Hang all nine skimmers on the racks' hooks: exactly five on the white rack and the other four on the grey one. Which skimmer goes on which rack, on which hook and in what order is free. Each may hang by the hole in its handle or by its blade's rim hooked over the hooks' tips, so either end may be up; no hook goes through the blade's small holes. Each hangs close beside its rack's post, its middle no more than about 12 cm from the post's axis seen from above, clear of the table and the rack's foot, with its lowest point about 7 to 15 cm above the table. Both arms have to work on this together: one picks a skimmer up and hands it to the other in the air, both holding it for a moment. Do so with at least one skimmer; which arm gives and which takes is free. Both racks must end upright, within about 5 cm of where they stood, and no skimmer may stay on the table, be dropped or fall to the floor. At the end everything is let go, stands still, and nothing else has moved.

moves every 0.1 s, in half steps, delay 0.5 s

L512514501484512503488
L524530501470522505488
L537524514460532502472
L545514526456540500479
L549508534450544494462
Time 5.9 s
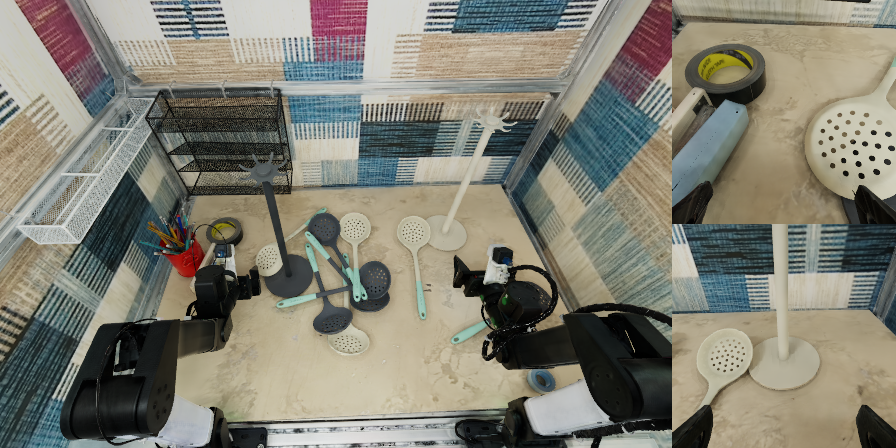C551 R585670355498516599600504501092 L430685357498548588600498503093

L550506536446546490473
L553506534447546486484
L551506528447544486500
L549510520449544484500
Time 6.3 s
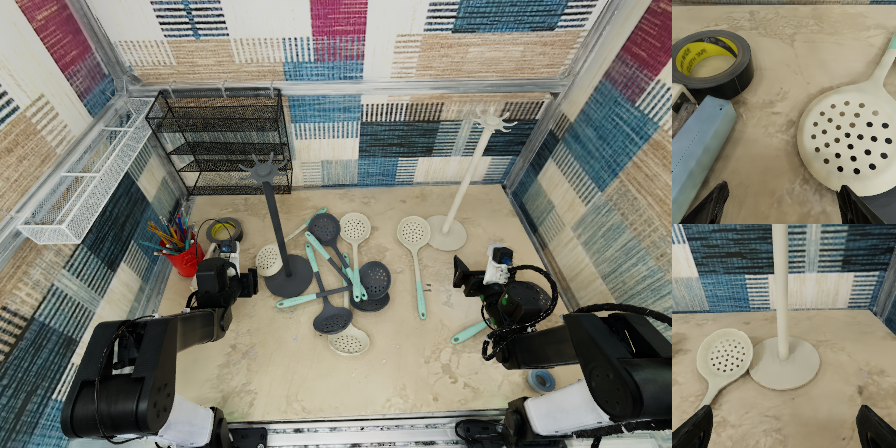C551 R585670355498516599600504501092 L433686360504557582600499495066

L549512518451544482500
L551512514455544482500
L551510514459542482500
L552506508465538486500
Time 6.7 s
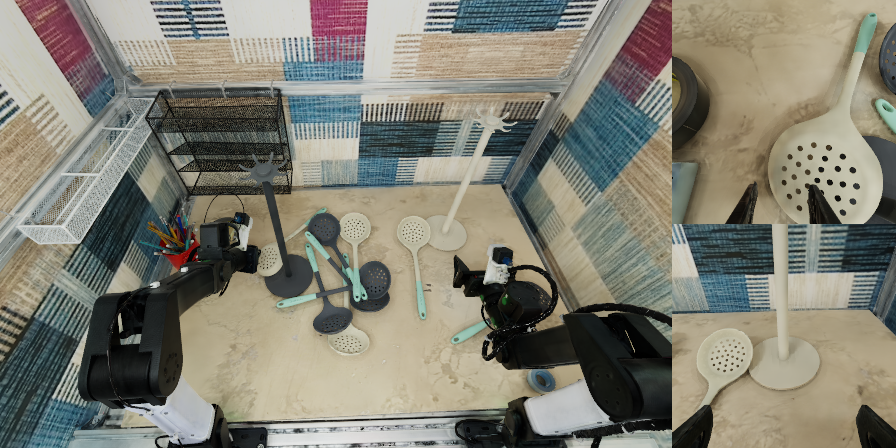C551 R585670355498516599600504501092 L440683372522571567597493476033

L554504502468536489500
L554500500478532491500
L560498507486530493500
L546500496488522493500
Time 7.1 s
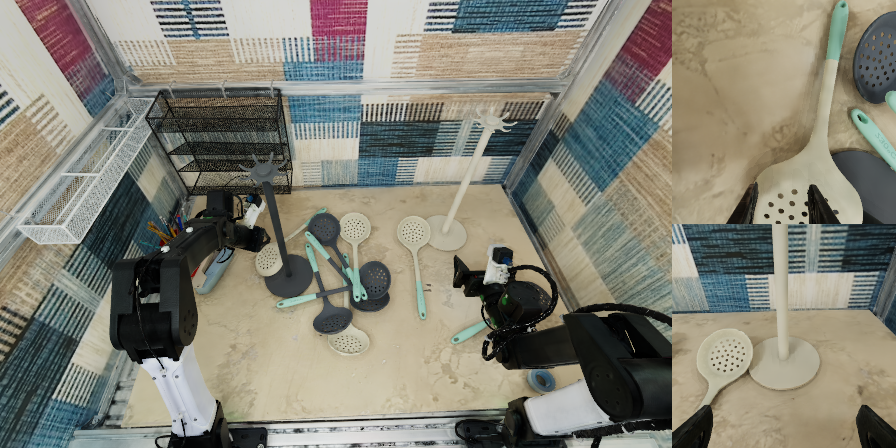C551 R585670355498516599600504501092 L445682382537580548590482461033

L530500491490516494500
L515502483490510494500
L511502484492508494500
L511502488494506494500
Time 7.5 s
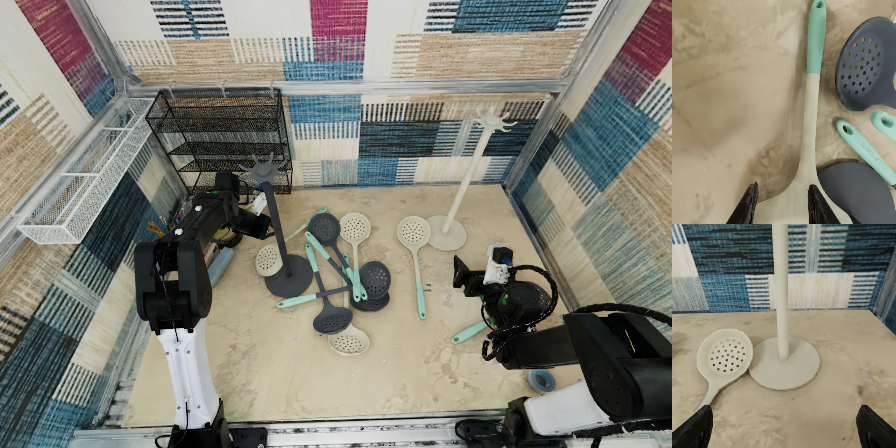C551 R585670355498516599600504501092 L451682388545582535583475451033

L508502492496506496500
L508500494496504496500
L504500496
hold
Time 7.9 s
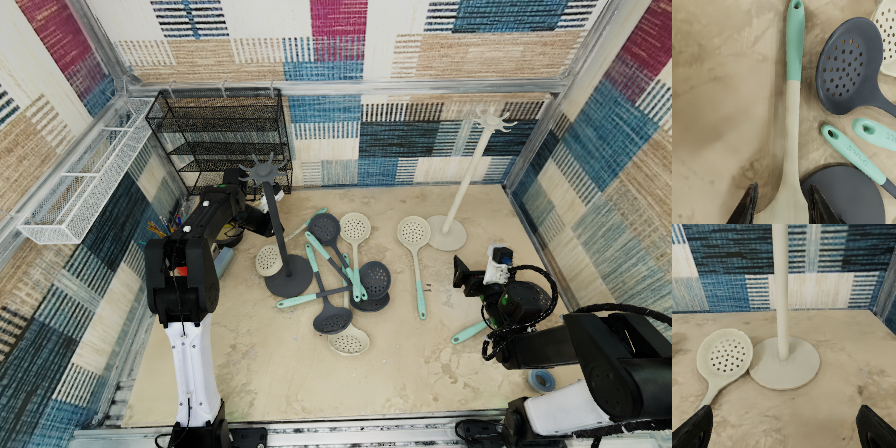C551 R585670355498516599600504501092 L454682388547583530580473447033

hold
hold
hold
hold
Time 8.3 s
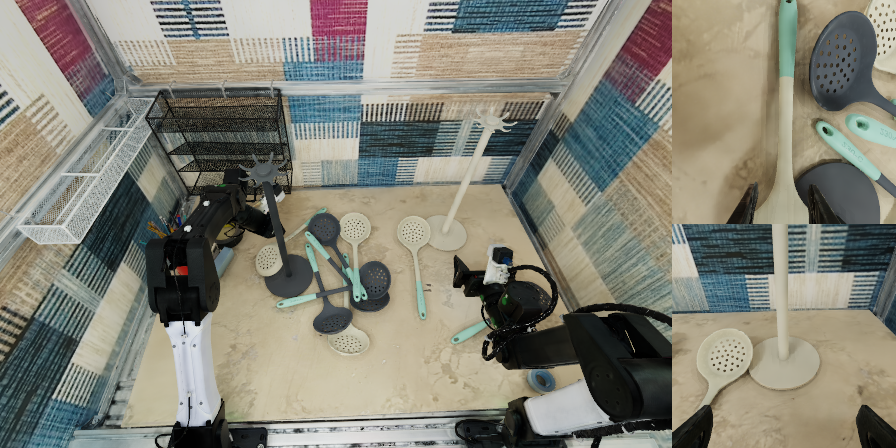C551 R585670355498516599600504501092 L455682387549583527579471445033

L509516520510500500500
L518528535516500499500
L518530535516500499500
L523544519508500498500
L524546507500498498500
L520544503
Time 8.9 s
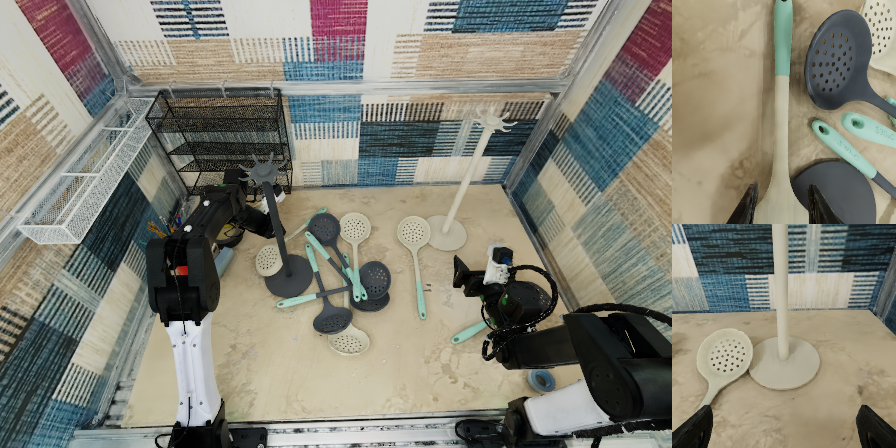C551 R585670355498516599600504501092 L456682387550582526578470445033

L518542501
L514536499496496500500
L510528498
L510526496
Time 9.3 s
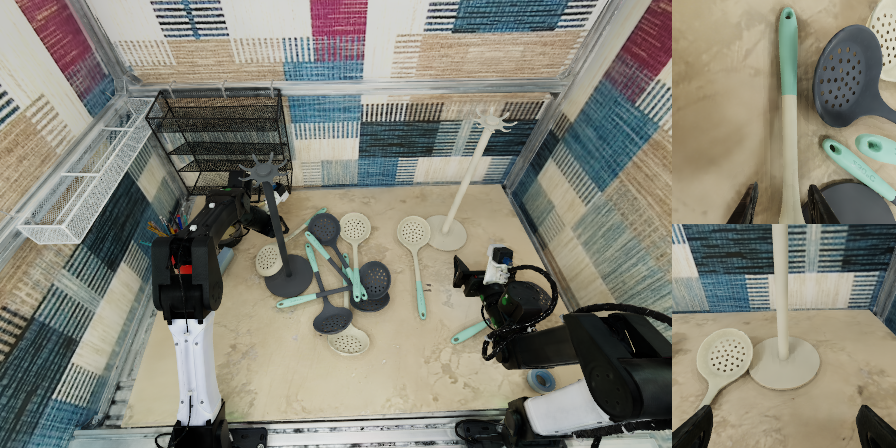C551 R585670355498516599600504501092 L458686391551580531577474442033

L508526496494498500500
L510530496494498500500
L510532494494498502500
L510522496
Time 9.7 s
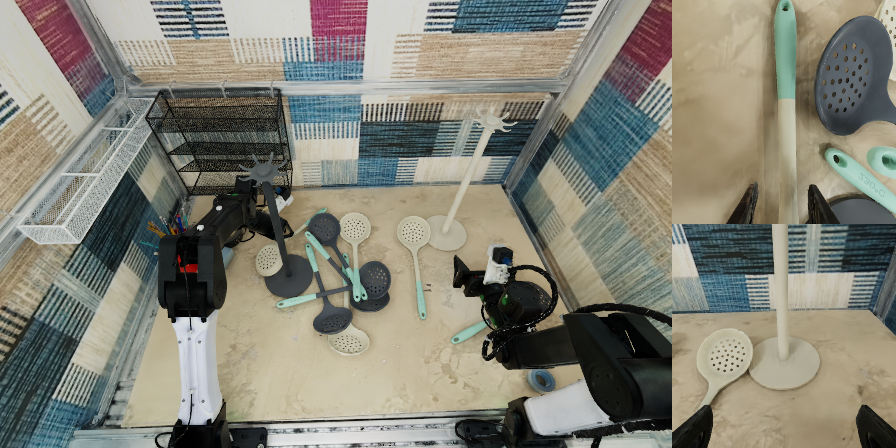C551 R585670355498516599600504501092 L461690392551580531577473442032

L508510500
L502508500
L500508500
L500508500
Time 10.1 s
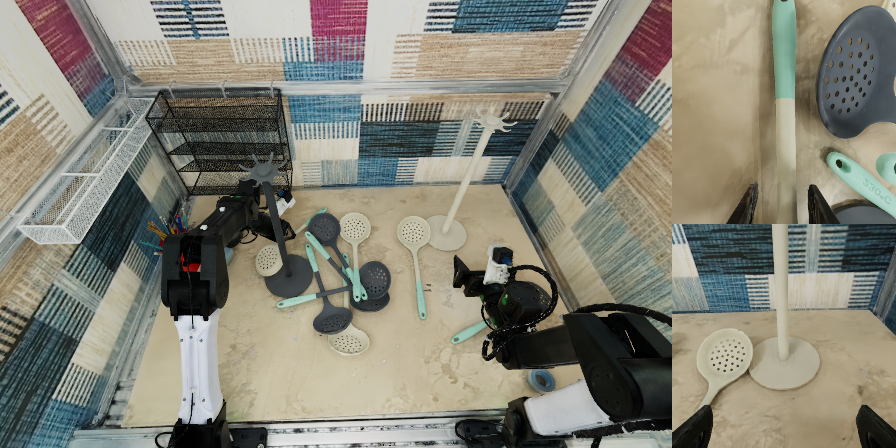C551 R585670355498516599600504501092 L462693392552581529577472442032

L500508500
L498510498
L498510496
L498508496
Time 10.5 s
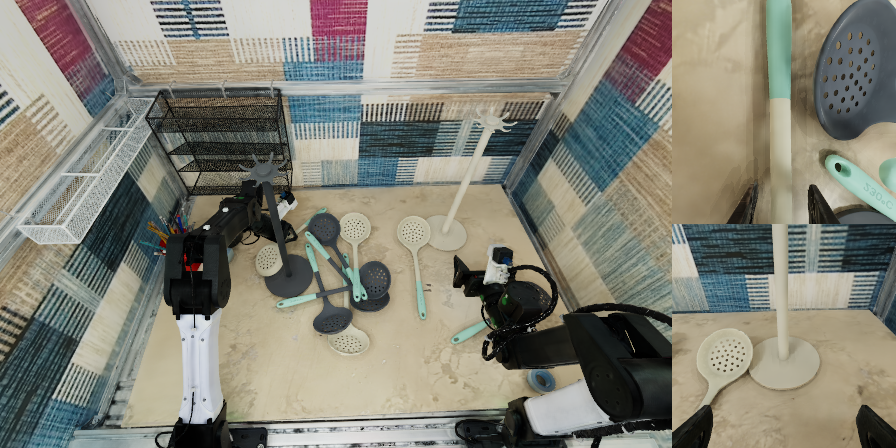C551 R585670355498516599600504501092 L463694391552581528576472442032

L498504500498498502468
L498500500500500500468
L498500502500500500483
L498500502500500500483
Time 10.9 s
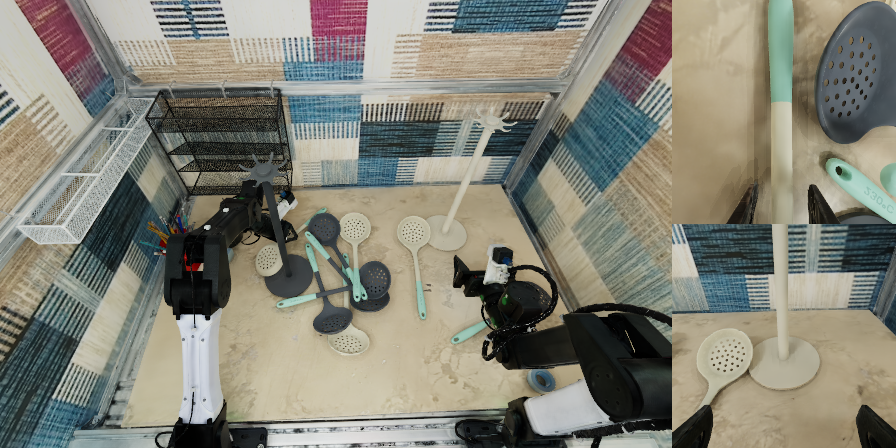C551 R585670355498516599600504501092 L463694392552581529577471443032

L498500502500500500483
hold
hold
hold
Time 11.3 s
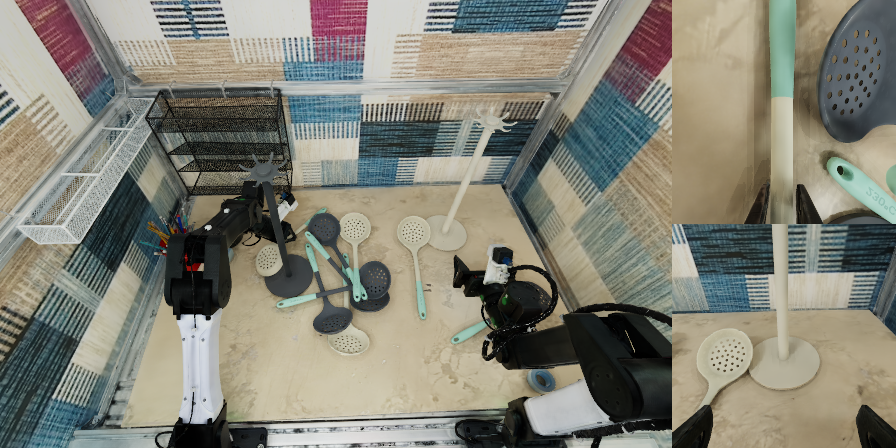C551 R585670355498516599600504501092 L463695391551581529577471444018

hold
R488492501499494518494 L500484502502502498490
R476486503500488536494 L502468502504504496490
R464468508501484558487 L505434516514508493490
R455450512505480570490 L509402528525512489490
R449428516504476582482 L510358546543514486490
R447418516502474588487 L508328552553518482490
R447416514498470592493 L504298552565518483490
R447416512492468594500 L504264556575520483490
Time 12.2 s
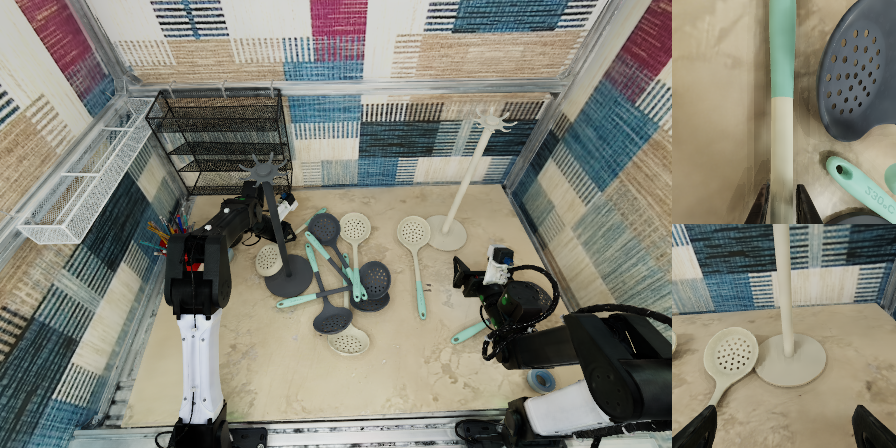C551 R584671355494517598599512503084 L463695391551581528577471443018

R447420512486466593500 L506246550581520484490
R447418512482464591500 L506238546583520486490
R450414508478464587500 L507246532581518488490
R450412504474462583500 L507252522579516489490
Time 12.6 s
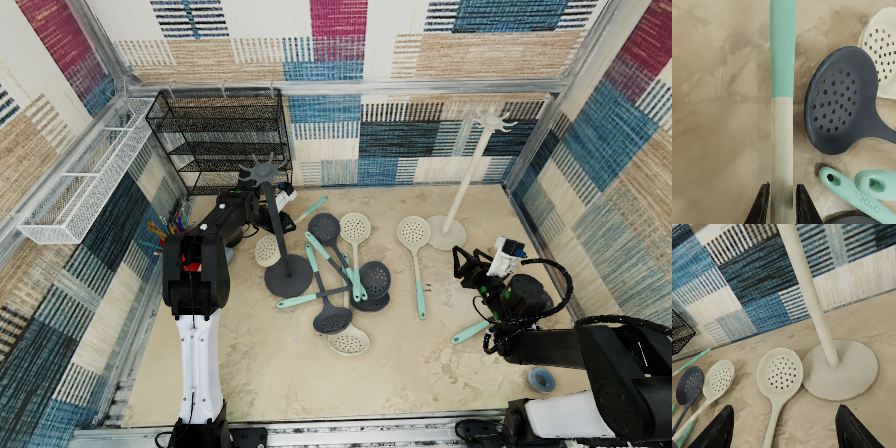C551 R577662357480510597587547513065 L463685396555576535574475437018

R458412508479468571500 L508254510574510491490
R463412516483474561500 L510250506573506489490
R457432532488480542500 L514244501567498485490
R448448546493482528500 L518240499563492481490
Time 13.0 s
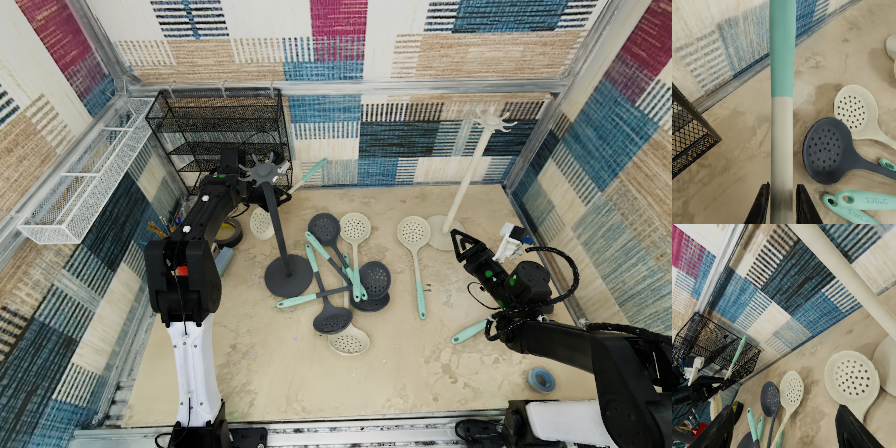C551 R571651360463502593556580520065 L463659405562559552569491428018

R456474536495488516500 L534246492549482468490
R475492521496494508500 L545252488538474456490
R494494506 L579274471519472441490
R496488504 L600288458507474428490
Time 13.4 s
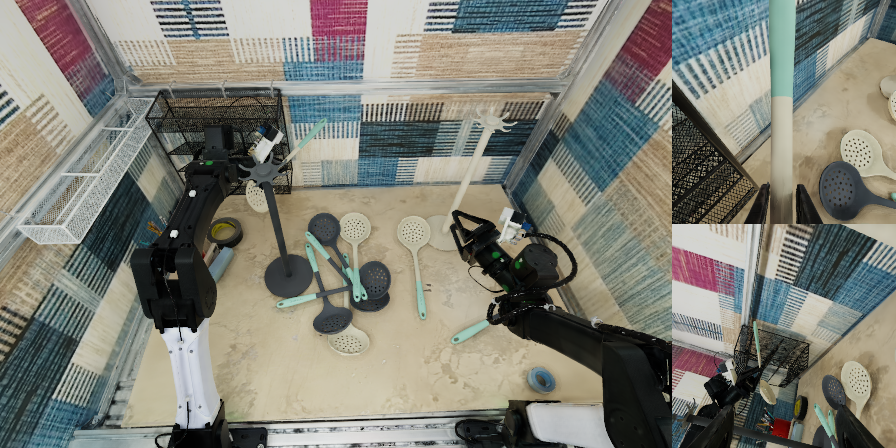C551 R566639363451495587523596518065 L463635410564542564567509427018

R496488504 L619326433491484424490
R496488504 L626354414481492421490
R498488504 L625382395473500425490
R500490504 L621404385469506429490
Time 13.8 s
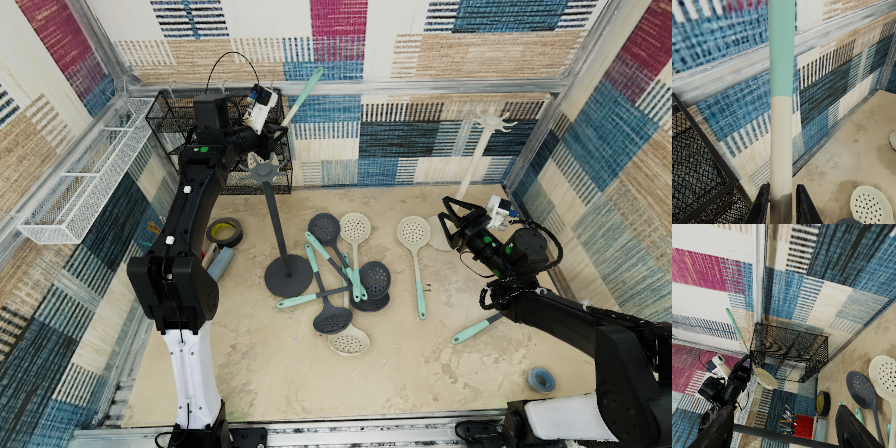C551 R560635368446493584514598516065 L468609413562523575575511435018

R500494502 L615428381467516432490
L611448383467522436490
L607466387467530434490
L607472389469538433490
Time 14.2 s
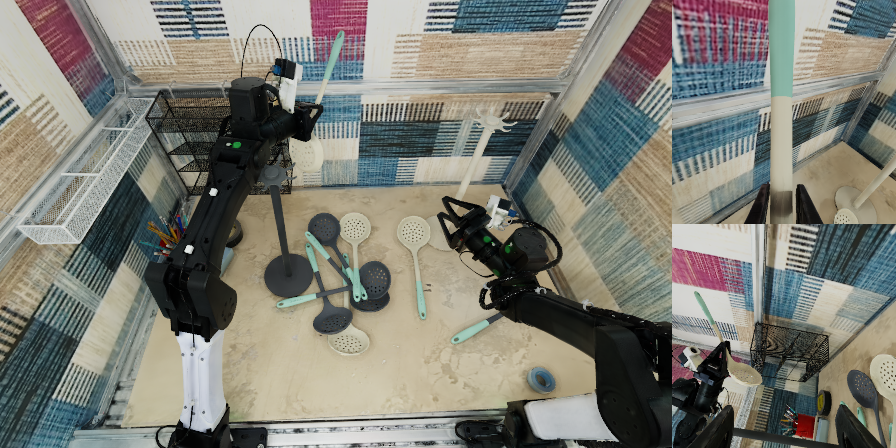C551 R559635368446493584513598516065 L491595406564512576577479439018

L599488396471548433490
L500500500500500500490
L500500500500500500490
L491514530501494514490
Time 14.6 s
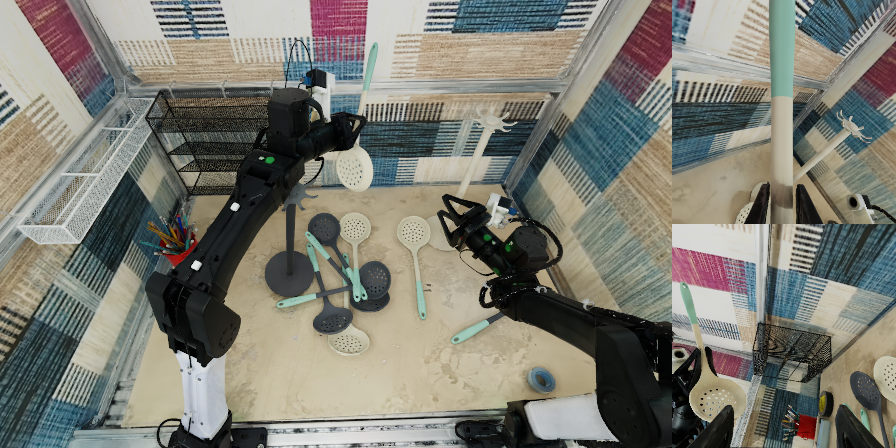C551 R559634368446492584513598517065 L513595389573511567561445443018

L488502509502496506490
L490486506506498502490
L490472502510498500490
L492466500512498499490
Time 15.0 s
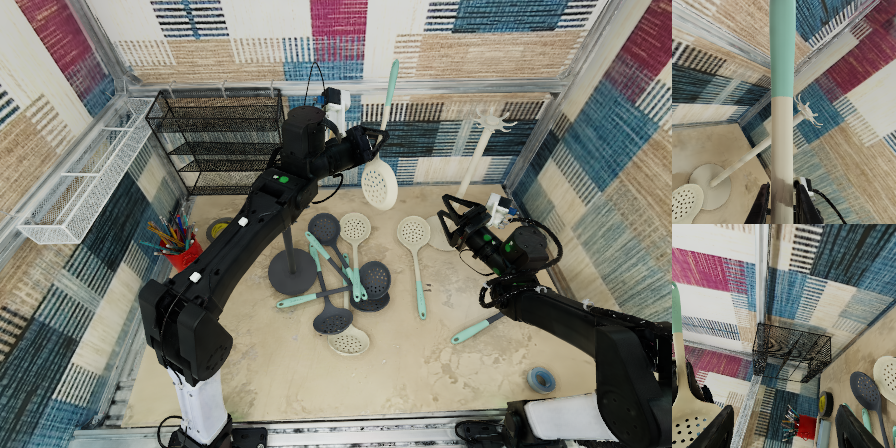C551 R559634368446493584513598517065 L522596380581507559546430446017

L490464500514498497490
L492462500514500497490
L492462498514500497490
L494464498512500497490
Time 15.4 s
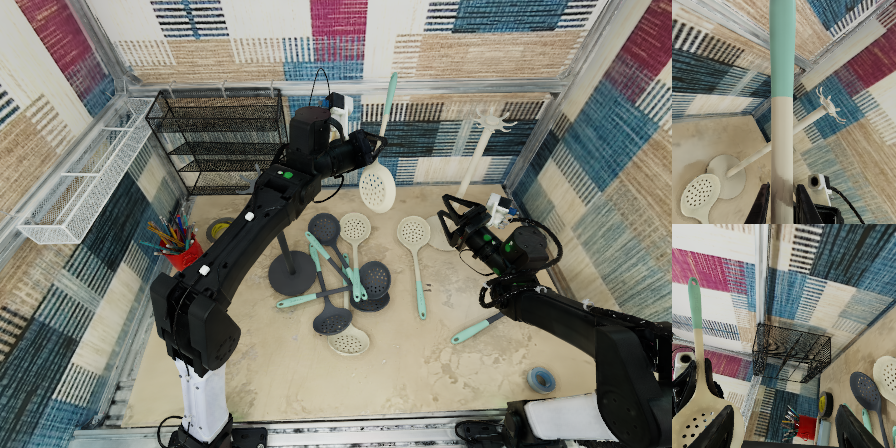C551 R559634368446493584513598517065 L522602382579515559551430450017

L496468496510500496490
L496472494506500496490
L498480494
L496486494
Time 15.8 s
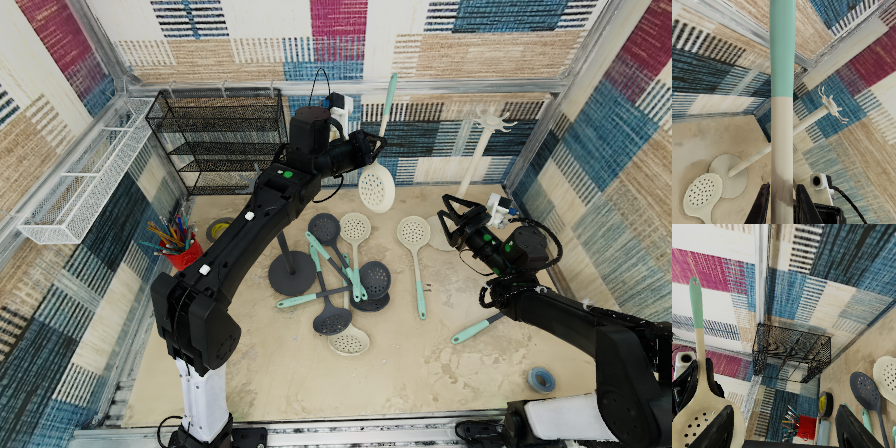C551 R559634368446493584513598517065 L522602383579515560552431450017

L496488494
L496490496
L496490496
L498492496
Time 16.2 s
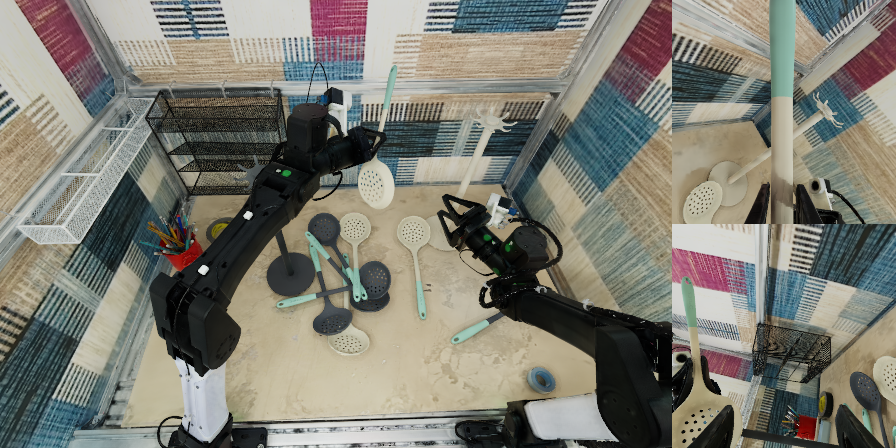C551 R559634368446493584513598517065 L521599383579512560551432447017

L498492496
L498494496
L498496496
L498498496
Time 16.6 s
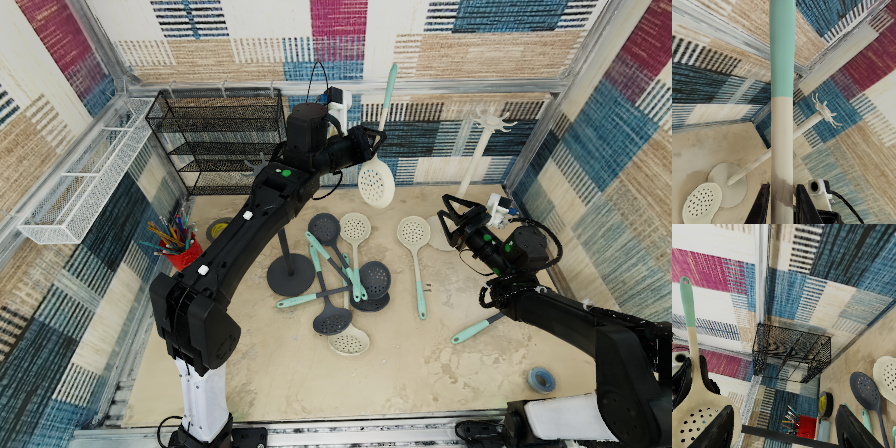C551 R559634368446493584513598517065 L521599383579512560551432447017

hold
L502506500
L502510502
L502510502
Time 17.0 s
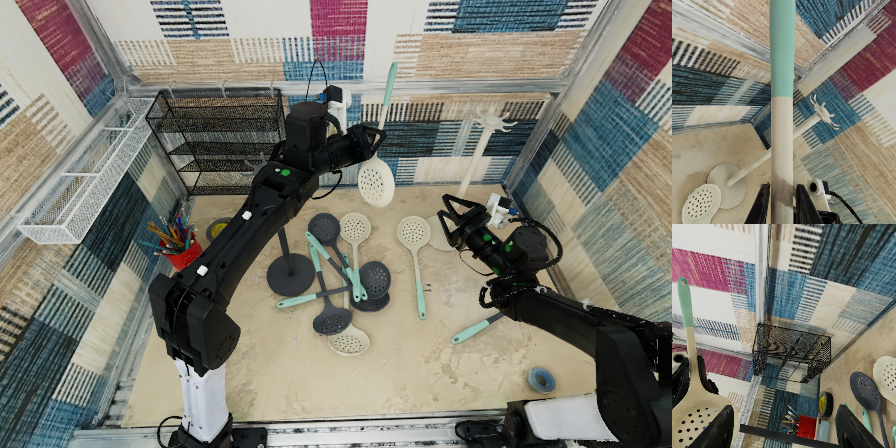C551 R559634368446493584513598517065 L521598383579511560551432446017

L502510502
L502510502
L502510502
L502508502
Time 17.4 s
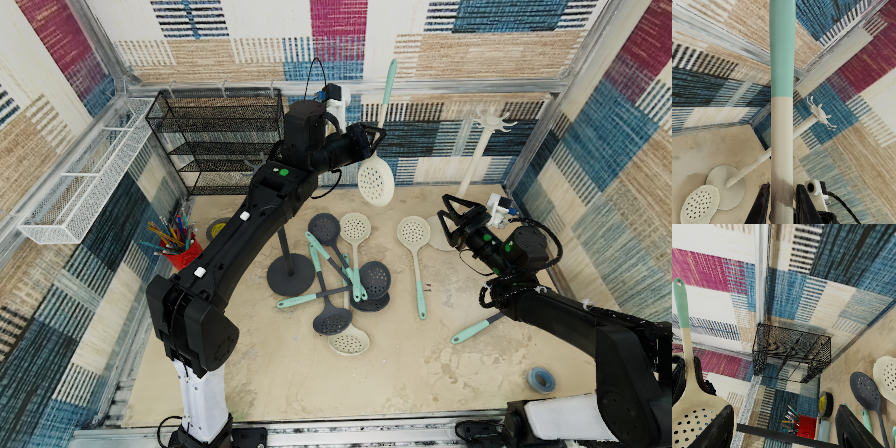C551 R559634368446493584513598517065 L521596382579510561550432446017

L502510502
R502474490508494502500 L512504497498498500490
R503450480516488505500 L524498491
R513416467526484505500 L554482464499510488490
R524384455536482506500 L581462440499524476490
R536356450546484504500 L600470410496546466490
R536346448550486500500 L605486391492562460490
R538366462540494498500 L589518394488572463490
R539388476532504495500 L572530401488576465490
R508414496522500497500 L552526414491570470490
R475432511516496497500 L541532426495566476490
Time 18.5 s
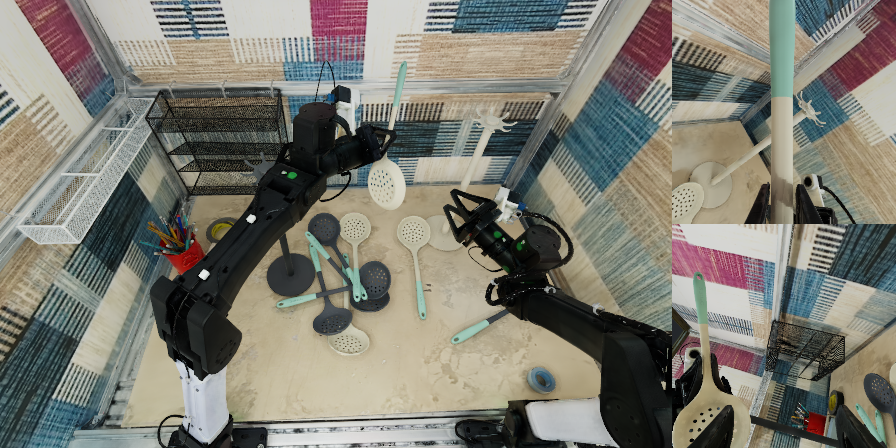C551 R562625366443484580510596526065 L528595377582507556544429445017

R471462513508494498500 L540556448493554486490
R481496515 L538576466488542493490
R501518514494502500500 L529570479488528499490
R505520512494504500500 L523552485492518502490
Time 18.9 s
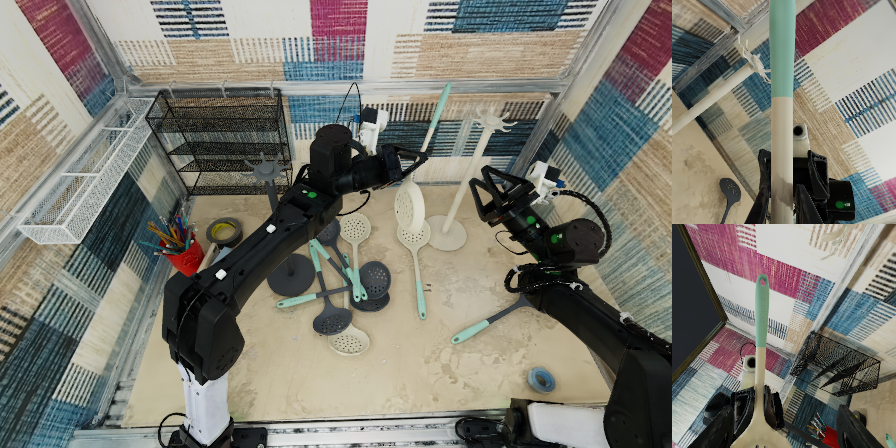C551 R569604362442468575510588546065 L540598364596496529514419443017

R508516510494504500500 L517532489496512500490
R506514510 L514526493498508500490
R506514508 L514530497496506502490
R504512506 L516534499496504504490
